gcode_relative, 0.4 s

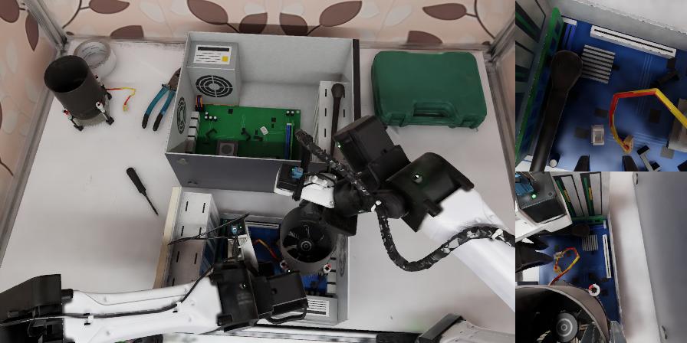R 224 -66 192, 9 57 -82, 98 -19 -2, 9. L 143 37 66, 45 -1 -89, 15 -98 9, 21. Camera -3 1 857, 41 2 -91, 0 -100 -2

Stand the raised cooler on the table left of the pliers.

T1 G91 G1 X0.0 Y0.0 Z0.0 A0.0 B0.0 C0.0 S0.0
T2 G91 G1 X-1.5 Y8.8 Z83.3 A0.6 B-2.2 C-5.4 S22.0
